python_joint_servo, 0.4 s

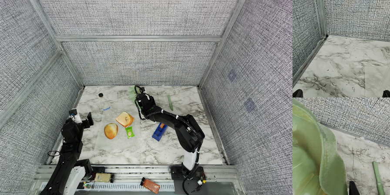R joints 40 106 74 -1 40 0, 455 -68 177, 90 -9 -42, 7 -93 35, 10. L joints 9 40 17 11 -3 0, 296 362 191, 95 20 -22, 21 -98 0, 93. Camera -125 -50 885, 64 0 -77, 0 -100 0
right.servo_j([0.705, 1.854, 1.289, -0.011, 0.705, -0.001])
right.gripper.move(0.010)
left.servo_j([0.162, 0.695, 0.296, 0.185, -0.054, -0.007])
left.gripper.move(0.093)

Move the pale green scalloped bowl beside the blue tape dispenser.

right.servo_j([0.591, 1.864, 1.389, -0.049, 0.565, -0.046])
right.gripper.move(0.000)
left.servo_j([0.161, 0.704, 0.296, 0.185, -0.052, -0.008])
left.gripper.move(0.094)
